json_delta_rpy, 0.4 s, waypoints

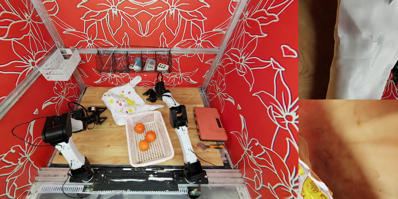R 595 -25 51, 31 79 -54, -21 -49 -84, 59. L 406 283 65, 66 -69 -30, 22 -20 95, 92. Camera -139 -67 871, 65 1 -76, 1 -100 0

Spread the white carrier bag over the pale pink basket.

{"right": {"position": {"x": -28.6, "y": 35.7, "z": -15.7}, "rotation": {"roll": 5.3, "pitch": -1.7, "yaw": 10.0}, "grip": 0.65}, "left": {"position": {"x": 29.5, "y": -36.9, "z": -16.4}, "rotation": {"roll": 0.0, "pitch": -0.1, "yaw": -0.1}, "grip": 0.99}}
